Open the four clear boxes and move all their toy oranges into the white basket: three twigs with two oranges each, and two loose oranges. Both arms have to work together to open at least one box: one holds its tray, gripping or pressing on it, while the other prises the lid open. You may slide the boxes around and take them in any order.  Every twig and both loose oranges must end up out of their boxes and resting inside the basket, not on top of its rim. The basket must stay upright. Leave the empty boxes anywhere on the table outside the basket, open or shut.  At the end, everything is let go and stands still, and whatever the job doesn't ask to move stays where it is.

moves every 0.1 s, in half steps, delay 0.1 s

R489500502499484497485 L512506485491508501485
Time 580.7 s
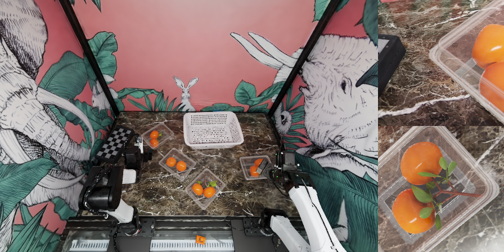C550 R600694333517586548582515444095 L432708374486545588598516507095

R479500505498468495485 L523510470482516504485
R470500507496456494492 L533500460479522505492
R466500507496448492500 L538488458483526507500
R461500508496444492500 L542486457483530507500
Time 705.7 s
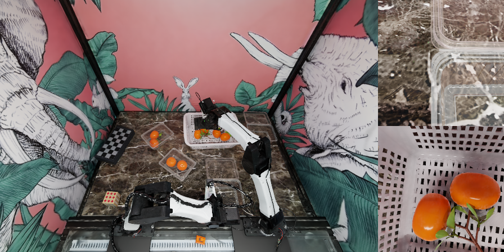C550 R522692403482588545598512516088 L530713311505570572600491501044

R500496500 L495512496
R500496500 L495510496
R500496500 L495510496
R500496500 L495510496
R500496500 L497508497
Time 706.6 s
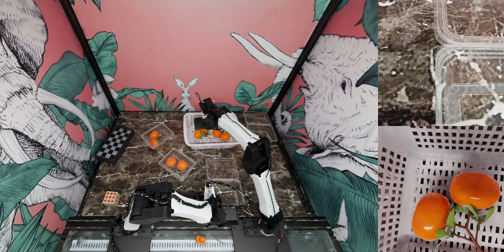C550 R522692402482588545598511516088 L529714311505570572600492501044

R497494501
R499494502
R499494502 L498500499498500499494
R499494502 L498500499498500499494
R497494501 L499500497498500499488
R499494502 L503498499499500497488
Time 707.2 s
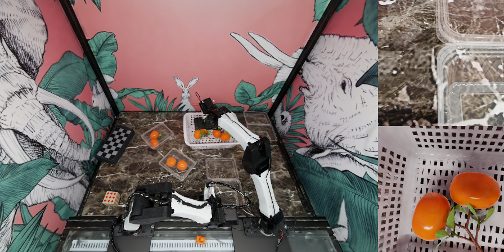C550 R522692402482588545598511516088 L529715311505570571600492501036

R499494502 L503496499501500498488
R499494502 L502496501501500498488
R499494502 L502496501501500498488
L502496501501500498489
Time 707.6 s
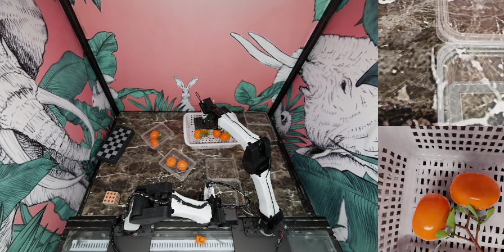C550 R522692403482588545598512516088 L529715311505570571600492501018

L500496500500500500491
L500498500500500500493
L500498500500500500494
L500498500500500500495
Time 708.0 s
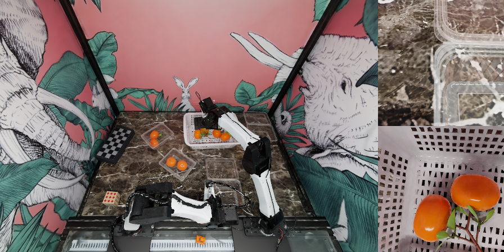C550 R522692403482587545598512516088 L529715311505570571600491502009

L500498500500500500495
L500498500500500500504
hold
hold
hold
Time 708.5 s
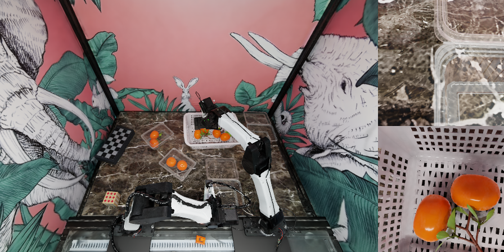C550 R522692403482587545598512516088 L529715311505570571600491502009

R504494489498496499492 L496490501501502504490
R508486477499492497492 L490482499500502506491
R511480468499488496495 L494468500500504506491
R516474459499488496500 L499456502502506507491
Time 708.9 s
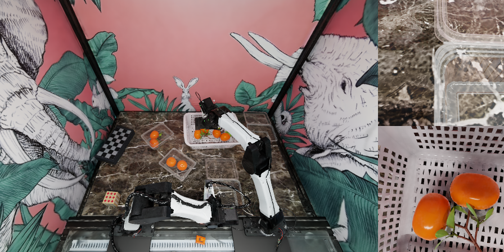C550 R522692402482588545598511518081 L528714311505570571600492502009

R517466457501488498500 L526444509504516506492
R518468455501488498500 L554436516508524503492
R512478464499488497500 L554444516508522501492
R512484466499490497500 L561446525509524499492
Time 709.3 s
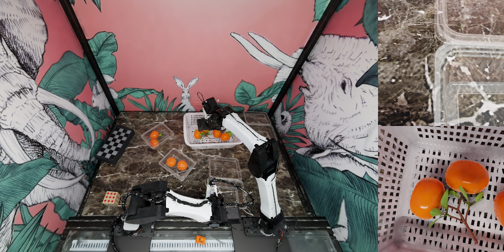C550 R525686397482588545597508523081 L531708312507570571600495495009

R512488466497490497500 L572446531511528499492
R514490458495488496500 L581442534511530498492
R514482460497488497500 L593444538510534495492
R512480458497488497500 L596454541510536497492
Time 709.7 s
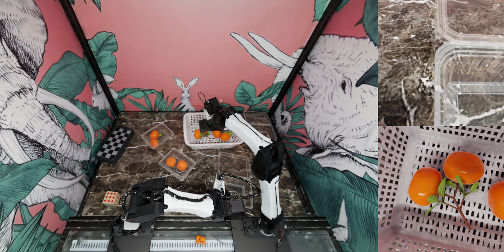C550 R528684393482588544596506527081 L539701316515567572598497482009

R512482458496488499500 L599464545507536498492
R510492465496492499500 L578478531506528500492
R510494465494492498500 L579492534504528501492
R509494467494490498500 L582500539502530501492
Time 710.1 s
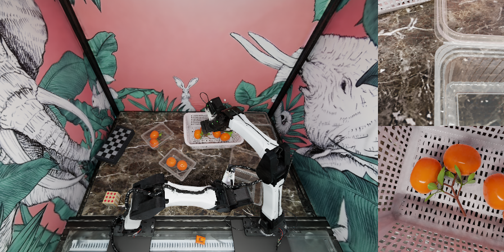C550 R530680389481588544595504531081 L549695322525566571595498469009

R509492461494490498500 L595500550498534499492
R512490460494488498500 L597502561497536497492
R512488460494490498500 L597506561497538497492
R511488462494488498500 L597510557498540495492
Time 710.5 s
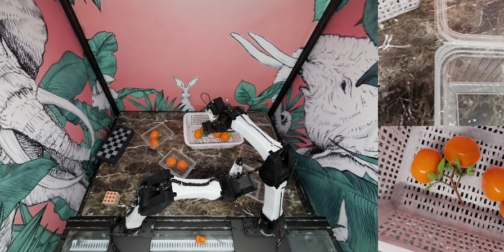C550 R531678385481589542594503535081 L559696331532568566590500457009

R511492462493488496500 L597518555496542494492
R511492462493488496500 L595522556494544494492
R511492462493488496500 L593524555494544494492
R512490460492488497500 L591530555493548491492
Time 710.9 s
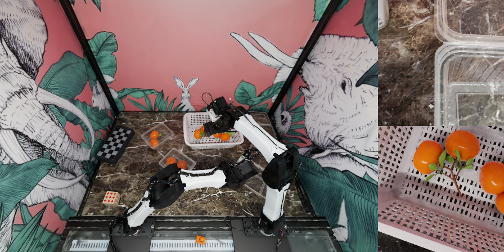C550 R533675382481589541592501539081 L569700341541571557582499443009

R512488458492488497500 L591534550493550489492
R512490460492488497500 L580534538493546489492
R512492460493488496500 L573534534496542488492
R511494462493490496500 L566530525498536487492
